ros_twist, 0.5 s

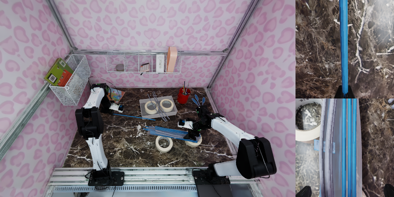R 256 -189 92, 11 49 -87, 98 -18 2, 89. L 385 321 115, -8 -15 -99, -98 18 6, 4. Camera -104 70 871, 64 -1 -77, -1 -100 0

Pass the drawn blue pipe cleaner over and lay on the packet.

right_twist: {linear: {x: 0.050, y: -0.009, z: 0.031}, angular: {x: -0.01, y: 0.01, z: 0.00}}
right_gripper: {position: 0.089}
left_twist: {linear: {x: -0.024, y: -0.117, z: 0.001}, angular: {x: 0.00, y: -0.02, z: 0.02}}
left_gripper: {position: 0.000}
